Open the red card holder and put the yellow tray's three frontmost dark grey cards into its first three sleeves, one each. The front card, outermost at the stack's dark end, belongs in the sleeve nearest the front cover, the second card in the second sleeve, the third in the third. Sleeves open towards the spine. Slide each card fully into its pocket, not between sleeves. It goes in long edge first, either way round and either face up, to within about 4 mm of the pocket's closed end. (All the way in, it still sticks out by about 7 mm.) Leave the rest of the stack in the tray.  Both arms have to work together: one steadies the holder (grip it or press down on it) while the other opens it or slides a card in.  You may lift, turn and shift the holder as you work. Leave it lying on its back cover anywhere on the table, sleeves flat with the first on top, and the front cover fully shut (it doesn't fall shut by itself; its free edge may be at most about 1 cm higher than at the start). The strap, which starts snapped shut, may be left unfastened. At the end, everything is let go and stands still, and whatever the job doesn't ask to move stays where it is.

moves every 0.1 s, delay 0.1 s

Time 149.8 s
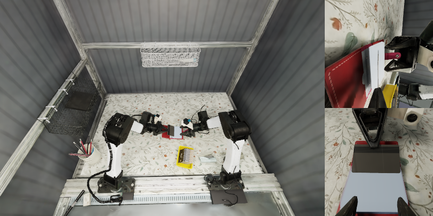C550 R526713377412548506506500600052 L504709375592540506540408496000

R502515495497501495500 L494507498497499501500
R502515495497501495500 L495507499497499501500
R502515495497501495500 L495508499
R501515495497501495500 L495508499
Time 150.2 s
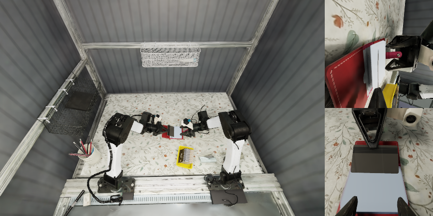C550 R526713377412548506506500600052 L504710375592540505540408496000

R501515495497501495500 L495508499
R502515495497501495500 L495508499498499501500
R502515495498500495500 L495508499498499502500
R502515495498500495500 L495508500498499502500
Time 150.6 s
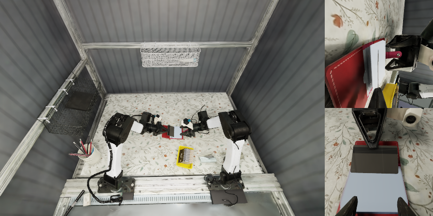C550 R526713377412548506506500600052 L504710375592539505539408496000

R502515495497501495500 L495508500497498502500
R501515495497501495500 L495508500497498502500
R502515495497501495500 L495508500497498502500
R502515495497501495500 L495508500497498502500
R502515495498500495500 L495508500497498502500
R501515495497500495500 L495508500497498502500
R502515495497501495500 L495507500497498502500
R502515495497501495500 L496507500498498502500
R502515495497501495500 L496507500498498502500
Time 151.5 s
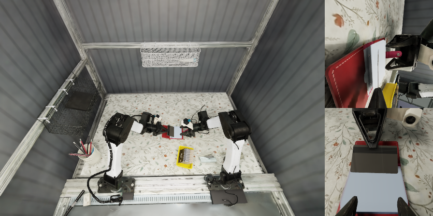C550 R526713377412548506506500600052 L503710375592539505539408497000

R502515495497501495500 L497507500498498502500
R502515495497501495500 L497507499498498502500
R502515495497501495500 L497507500498498502500
R501515495497501495500 L497507500498498502500
R502515495497501495500 L497507500498498502500
R502515495497501495500 L497506500498498503500
R502515495498500495500 L497506499498498503500
R502515495497500495500 L497507499498498503500
R501515495497501495500 L497506500498498503500
R502515495497501495500 L497507499498498503500
R501515495497501495500 L497506500498498503500
R502515495498500495500 L497507500498498503500
R502515495498500495500 L496507500498498503500
R502515495497501495500 L496506500498497503500
R501515495497501495500 L496506501497497503500
R501515495497501495500 L496507501497497503500
R502515495497501495500 L496507501497496503500
R502515495498500495500 L495506502497496503500
R502515495498500495500 L495507502497496503500
R502515495497501495500 L496507502497496503500
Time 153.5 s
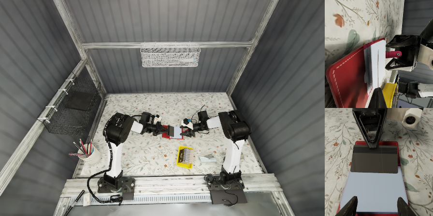C550 R526713377412548506506500600052 L503710375592538505539408497000

R502515495497501495500 L496506502497496503500
R502515495497501495500 L496507502497496503500
R501515495498501495500 L496507502497496503500
R502515495497501495500 L495507502497496503500
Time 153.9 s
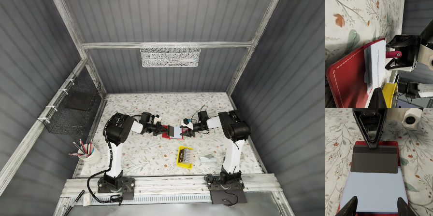C550 R526713377412548506506500600052 L503710375592538505538408498000

R502515495497500495500 L495507502498496503500
R502515495498500495500 L496507501498496503500
R501515495497501495500 L495507502498496503500
R502515495497501495500 L495507502498496503500
R501515495497501495500 L496507502498496503500
R502515495497500495500 L496507501498497503500
R502515495498500495500 L496507501498497503500
R502515495497501495500 L496507502498497503500
R502515495497501495500 L495507502498497503500
R501515495497501495500 L496507501498497503500
R502515495497501495500 L496507501498497503500
R502515495498501495500 L496507501498497503500
R502515495498500495500 L496507501498497503500
R502515495497500495500 L496507501498497503500
R501515495497501495500 L496507501498497503500
R501515495497501495500 L496506501498497503500
R502515495497501495500 L496506501498497503500
R502515495498500495500 L496506500498497502500
R502515495498500495500 L496505500498497502500
R502515495497501495500 L497505500497497502500
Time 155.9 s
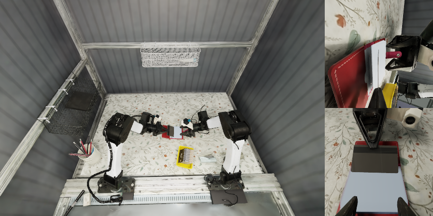C550 R526713377412548506506500600052 L503710375592538505538408497000

R501515495497501495500 L497505500497498503500
R502515495497501495500 L497505500497498503500
R502515495497501495500 L497505501497498503500
R502515495498500495500 L496505501497497503500
R502515495498500495500 L496505502497497502500
R502515495497501495500 L496505502497497503500
R502515495497501495500 L496504502497497503500
R502515495497501495500 L496504502497497503500
R502515495497501495500 L496504502497497503500
R502515495497501495500 L496504502497497503500
R502515495497501495500 L497503501497498502500
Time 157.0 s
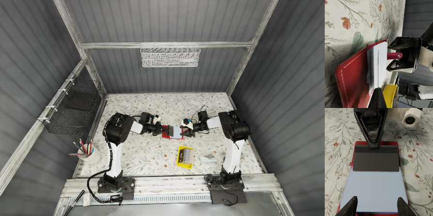C550 R526713377412548506506500600052 L502712376591541508541409501000

R502515495497501495500
R502515495498501495500 L502497498
R501515495497501495500 L502497498
R501515495497501495500 L502497498
R502515495498501495500 L502497498
R502515495498500495500 L501497498
R502515495498500495500 L501497498
R502515495497501495500 L501497498
R502515495497501495500 L502497498
R502515495497501495500 L502497498
R502515495497501495500 L501497498
R501515495497500495500 L501497498
R501515495497500495500 L501497498
R502515495497501495500 L501497498
R502515495497501495500 L501497498
R502515495497501495500 L501497499
R502515495497501495500 L501497498
R502515495497501495500 L501497499
R502515495497501495500 L501497499
R502515495497501495500 L501498498
R502515495497501495500 L501498498
R501515495497501495500 L501497499
R502515495497501495500 L501495498
R502515495498501495500 L501492497500502499500
R502515495498500495500 L501490497
R502515495497500495500 L500487496501503499500
R502515495497501495500 L500485496502504499500
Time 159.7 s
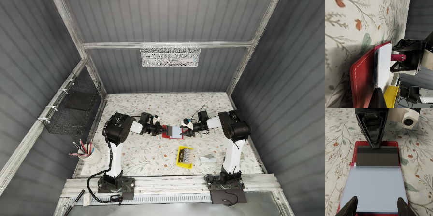C550 R526713377412548506506500600052 L501712376590542508542409502000

R501515495498501495500 L501484496502504499500
R502515495497501495500 L504484497503504498500
R502515495497500495500 L506483498504503498500
R502515495498500495500 L508484499504503498500
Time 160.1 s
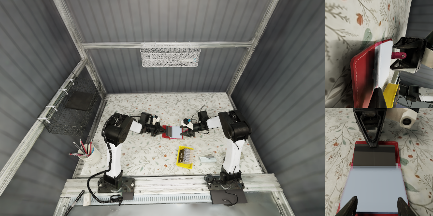C550 R526713377412548506506500600052 L501712375590543506543410503000

R502515495498501495500 L510484499504503497500
R502515495497501495500 L509485501505502497500
R502515495497501495500 L509486501505502497500
R502515495497501495500 L509488501505503497500
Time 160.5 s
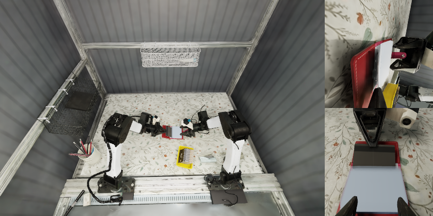C550 R526713377412548506506500600052 L501711375590543506543410504000

R501515495497500495500 L509490501505503498500
R502515495498501495500 L509489501506503498500
R502515495497501495500 L508489501506503498500
R501515495497500495500 L508489501506503498500
R501515495497500495500 L508489501506503498500
R502515495498501495500 L508489501506503498500
R502515495498501495500 L508489501506503498500
R502515495497501495500 L507489502505502498500
R501515495497501495500 L505490504505501498500
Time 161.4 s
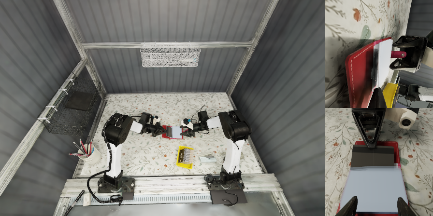C550 R526713377412548506506500600052 L502711374590543505543410504000

R502515495498501495500 L505490504505501498500
R502515495498500495500 L505490504505501498500
R502515495498500495500 L505490504505501498500
R502515495497501495500 L505490503505501498500
R502515495497501495500 L505490504505501498500
R502515495497501495500 L505490503505501498500
R502515495498501495500 L501490504504501498500
R501515495498500495500 L497490504504501498500
R502515495497501495500 L494490504504501498500
R502515495497501495500 L492490504504501498500
R502515495497501495500 L494488502503501498500
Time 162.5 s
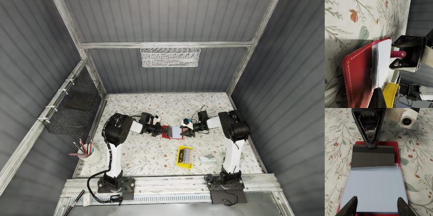C550 R526713377412548506506500600052 L502711374590543505543410501000

R502515495497501495500 L494487502
R502515495498501495500 L496487502
R502515495497501495500 L497488501
R501515495497501495500 L499490501
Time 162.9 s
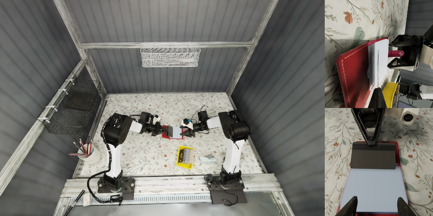C550 R526713377412548506506500600052 L501709374590543506543410499000

R501515495498500495500 L501491501
R502515495498500495500 L503492501
R502515495498501495500 L504493502
R502515495497501495500 L503493503
R502515495497501495500 L503493503
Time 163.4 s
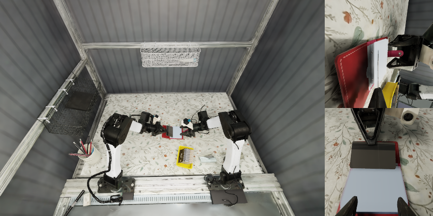C550 R526713377412548506506500600052 L502709374590543505543410500000

R501515495497500495500 L502493504
R502515495497501495500 L501493504
R502515495498501495500 L501493504
R502515495498501495500 L501493504
R502515495497501495500 L501493504
R502515495497501495500 L501493504
